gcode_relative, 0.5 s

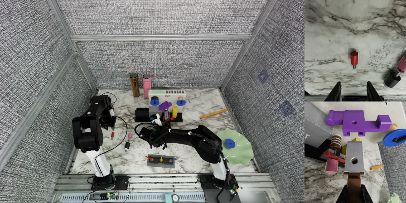R 315 -36 127, 82 -43 -37, -3 -69 73, 18. L 305 345 84, -19 -1 -98, 0 -100 1, 38. Camera -118 64 887, 63 0 -78, -1 -100 -1

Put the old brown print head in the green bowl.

T1 G91 G1 X-31.0 Y-68.5 Z3.9 A7.2 B4.3 C-8.9 S0.0
T2 G91 G1 X-6.3 Y-68.3 Z-6.4 A-0.3 B-13.1 C-0.1 S3.4
